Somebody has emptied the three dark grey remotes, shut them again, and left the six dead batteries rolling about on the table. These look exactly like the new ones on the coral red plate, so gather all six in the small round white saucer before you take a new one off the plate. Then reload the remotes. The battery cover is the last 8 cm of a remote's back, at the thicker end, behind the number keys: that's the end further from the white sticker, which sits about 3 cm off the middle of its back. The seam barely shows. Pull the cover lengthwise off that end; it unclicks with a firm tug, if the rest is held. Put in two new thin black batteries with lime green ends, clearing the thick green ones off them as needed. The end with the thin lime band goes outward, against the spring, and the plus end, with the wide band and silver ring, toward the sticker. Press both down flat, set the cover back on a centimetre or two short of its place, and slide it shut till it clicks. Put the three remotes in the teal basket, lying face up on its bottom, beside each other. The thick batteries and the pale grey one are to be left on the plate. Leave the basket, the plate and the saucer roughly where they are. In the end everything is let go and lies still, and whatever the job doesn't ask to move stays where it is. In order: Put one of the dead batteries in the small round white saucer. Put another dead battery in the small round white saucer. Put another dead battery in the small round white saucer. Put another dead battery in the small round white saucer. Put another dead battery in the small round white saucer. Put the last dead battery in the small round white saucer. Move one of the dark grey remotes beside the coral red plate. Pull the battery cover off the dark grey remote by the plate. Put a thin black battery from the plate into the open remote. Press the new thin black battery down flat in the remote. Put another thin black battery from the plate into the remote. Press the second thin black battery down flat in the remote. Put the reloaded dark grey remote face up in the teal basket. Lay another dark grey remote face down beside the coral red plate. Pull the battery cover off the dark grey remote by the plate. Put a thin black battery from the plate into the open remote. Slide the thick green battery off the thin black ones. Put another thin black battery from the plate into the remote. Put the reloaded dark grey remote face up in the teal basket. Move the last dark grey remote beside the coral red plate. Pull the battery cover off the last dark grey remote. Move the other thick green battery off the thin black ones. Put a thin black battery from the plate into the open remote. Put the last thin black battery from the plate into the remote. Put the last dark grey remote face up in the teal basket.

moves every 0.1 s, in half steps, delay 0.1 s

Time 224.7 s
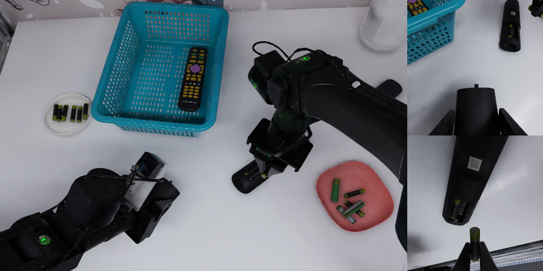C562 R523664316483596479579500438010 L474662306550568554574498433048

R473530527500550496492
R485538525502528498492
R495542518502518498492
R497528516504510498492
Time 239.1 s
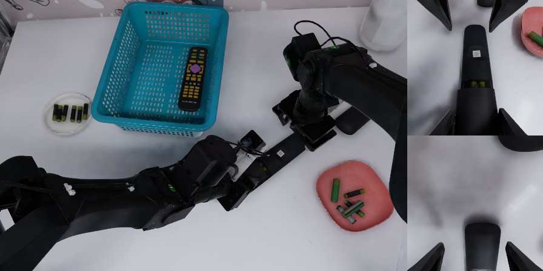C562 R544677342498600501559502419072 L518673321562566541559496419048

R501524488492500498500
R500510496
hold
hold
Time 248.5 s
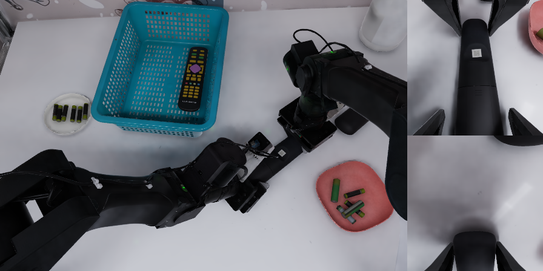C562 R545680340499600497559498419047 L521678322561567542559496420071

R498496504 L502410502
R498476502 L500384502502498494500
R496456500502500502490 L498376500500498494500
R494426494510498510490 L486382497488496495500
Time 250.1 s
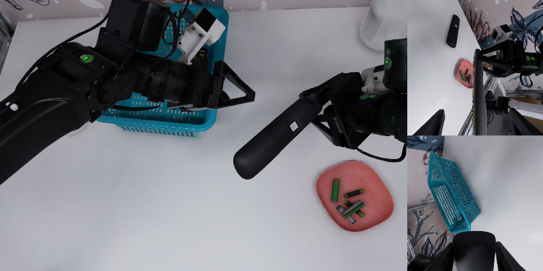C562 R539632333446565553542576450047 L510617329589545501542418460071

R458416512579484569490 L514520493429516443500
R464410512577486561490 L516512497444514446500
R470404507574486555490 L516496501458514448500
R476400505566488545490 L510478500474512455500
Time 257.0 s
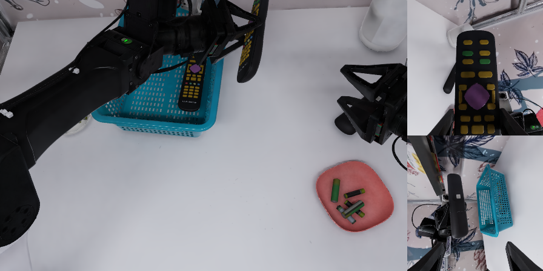C562 R553623338435528571525596485072 L516619368587532536540410484049

R598660544425524427500 L376610602520464593490
R604652541427524425500 L365616578514474597490
R608644541429524425500 L359620564508480600490
R608640539429526425500 L354618547505488602490
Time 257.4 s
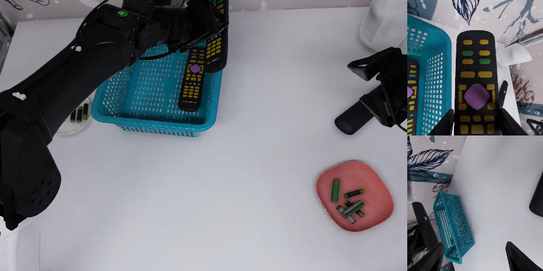C562 R568640352461566564550574454072 L500635385559561553576437487049

R606636537429526425500 L349614535502492600490
R601628532431524427500 L349608521496500598490
R601620526433524429500 L352602513490504597490
R591606510439522437500 L370584508490506585490
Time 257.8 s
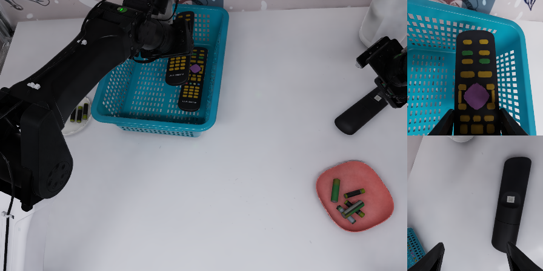C562 R582655365494589545563538432072 L479654390524581553597478489049

R578592499445520444500 L384568501489506575490
R553578480456514460500 L410546496493506558490
R537568472465510472500 L430528499496504544490
R521554467473506483500 L452510502499502530490
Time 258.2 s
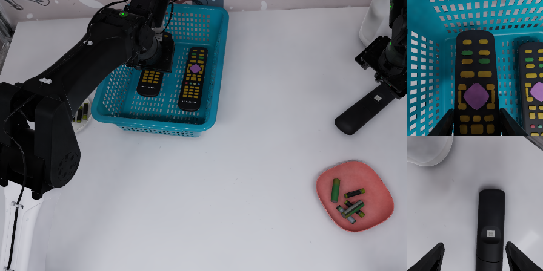C562 R593666371519594528562510422072 L465666391499588548598509485049

R511542471479504489500 L468502499501500518490
R505536476484504493500 L476502499499498512490
R501534478484502495500 L480502497498498510490
R499534478484502497500 L482502497498498508490
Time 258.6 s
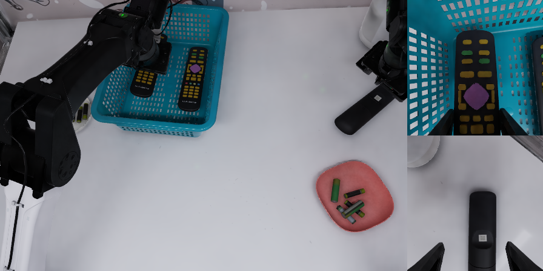C562 R595667370524594524562505421072 L462666391494588548597516483049

R499534478484502497500 L482500499500496508490
R499532480486502497500 L486500499500496506490
R499522486490502498500 L490500498
R500512492 L494500498
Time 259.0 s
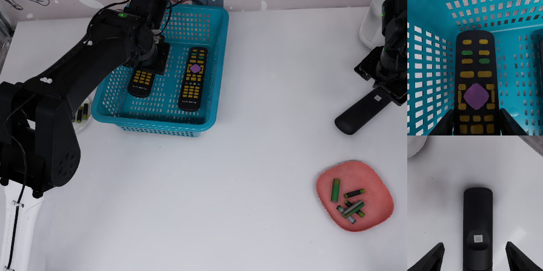C562 R595671368525595519562499421072 L460666391491587548597519484049

R500502496
hold
hold
L502508498
L502514496498502500490
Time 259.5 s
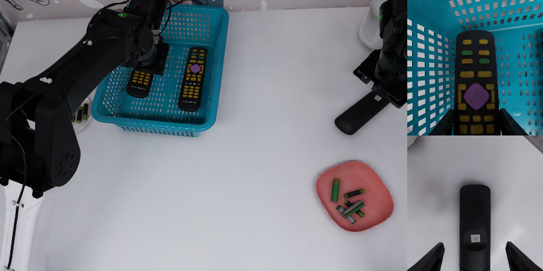C562 R595672367525595517561498421072 L460666391489587548597520485049

L502526496
L502528500
L502528502
L504524506
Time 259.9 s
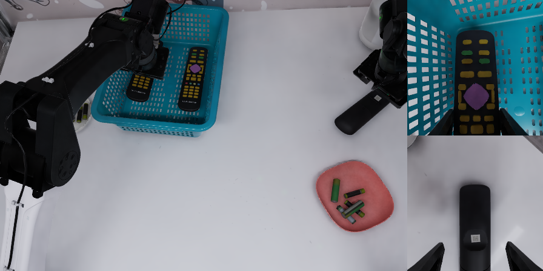C562 R595672367525595517561498421072 L459670390489588546597521484049

L504522506
L504522506
L504526506
L504522506
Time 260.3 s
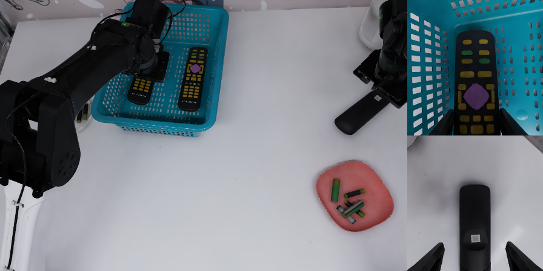C562 R595672367525595517561498421072 L459672390489588546597521484049

L504516506
L504514504
L504512504
L504510504
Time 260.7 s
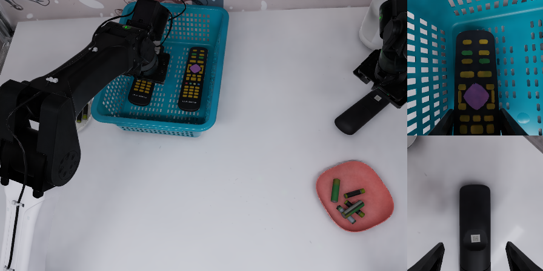C562 R595672367525595517561498421072 L459674390489588547597521484049

L504510502
L502510502
L502508500
L504504500
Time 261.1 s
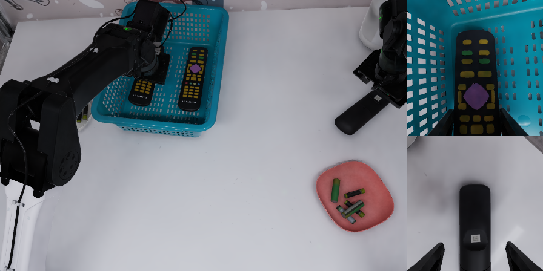C562 R595672367525595517561498421072 L459675390489588547597521484049

hold
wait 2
R498514500
R498526500
R498534498
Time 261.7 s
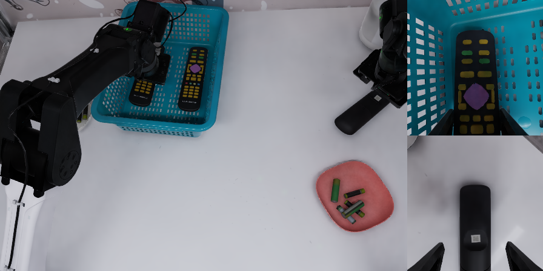C562 R595672367525595517561498421072 L459675390489587547597521484049

R498538498
R498536500
R498534500
R498536498
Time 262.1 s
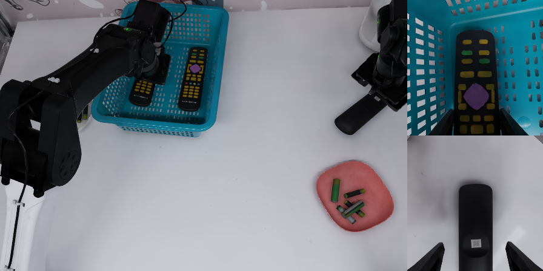C562 R595675367525595518561499421072 L459675390489587547597520484049

R498540496
R498540496
R498536496
R498530496
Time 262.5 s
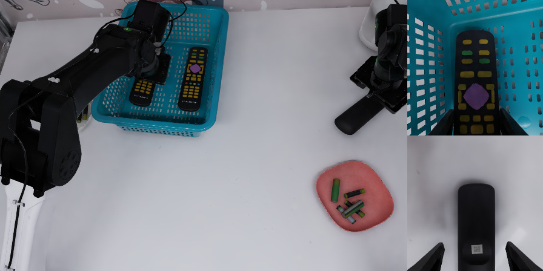C562 R595677367526595519561499421072 L459675390489587547597520484049

R498524496
R498522494
R498522494
R498522492
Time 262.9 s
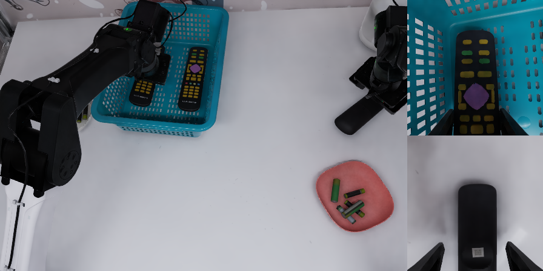C562 R595678368526595519561499421072 L459675390490587547597520484049

R498518494
R498512496
R498506498
hold
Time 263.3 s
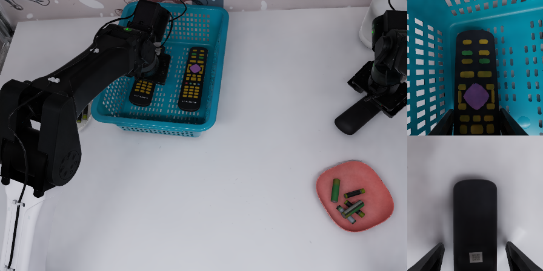C562 R595681367525595517561498421072 L459675390490587547597520484049

hold
hold
hold
R500498500500502500460
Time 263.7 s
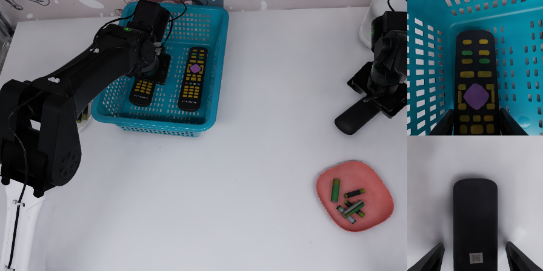C562 R594681367525595517561498421072 L459675390490587547597520484049

R500498500500502500460
R500498500500500500460
R500498500500500500460
R500498500500500500460
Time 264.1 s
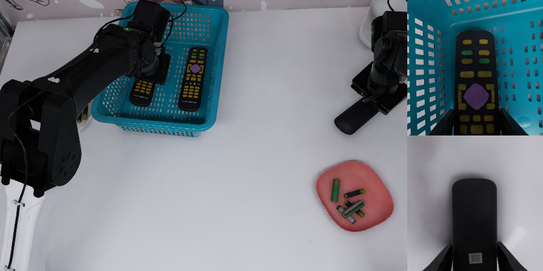C562 R594681367525595517560498420049 L459675390490587547597520484049

R500496500500500500460
R500498500
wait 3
R500472500 L498500500500500500514
R500448500 L498500500500500500507
